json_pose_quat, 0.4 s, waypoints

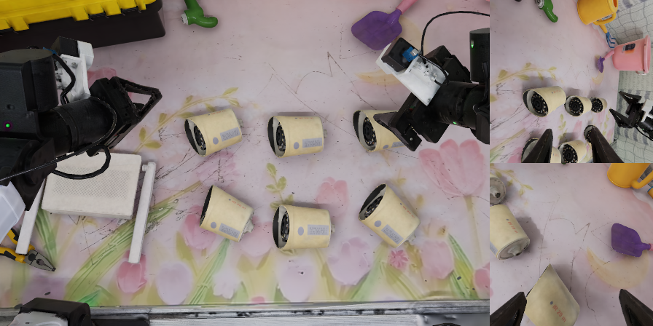R 367 -166 111, 47 53 -70, 82 -56 13, 93. L 315 197 187, 55 -55 -62, 18 -65 74, 39. Camera -5 2 861, 33 8 -94, 3 -100 -7
{"right": {"position": [0.367, -0.166, 0.111], "rotation": [0.124, -0.804, -0.453, -0.364], "gripper": 0.093}, "left": {"position": [0.315, 0.197, 0.187], "rotation": [0.366, 0.879, 0.199, 0.232], "gripper": 0.039}}

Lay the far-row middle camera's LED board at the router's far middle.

{"right": {"position": [0.343, -0.096, 0.104], "rotation": [0.198, -0.694, -0.654, -0.228]}, "left": {"position": [0.305, 0.140, 0.176], "rotation": [0.444, 0.886, 0.088, 0.101]}}
